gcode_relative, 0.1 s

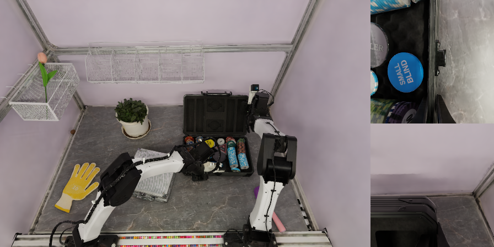R 602 -385 175, 91 -4 -41, -4 -100 0, 7. L 282 -153 35, 17 -41 -90, -98 0 -19, 11. Camera -122 -61 895, 63 0 -77, -1 -100 -1

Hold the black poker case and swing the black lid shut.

T1 G91 G1 X-16.4 Y1.1 Z4.1 A0.2 B-1.0 C0.0 S2.6
T2 G91 G1 X0.0 Y0.0 Z0.0 A0.0 B0.0 C0.0 S0.0
